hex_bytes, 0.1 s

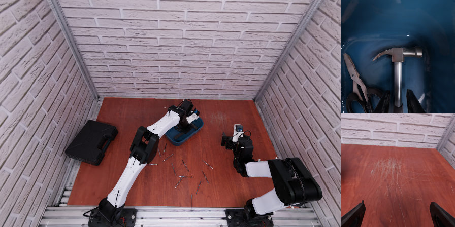R 371 794 495, 9 35 93, 99 -9 -6, 89. L 123 860 573, 32 92 22, 61 -3 -79, 23. Camera 887, 2 78 63, 100 -3 0

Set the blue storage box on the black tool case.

8008008008008008000008048067E7800800800B02
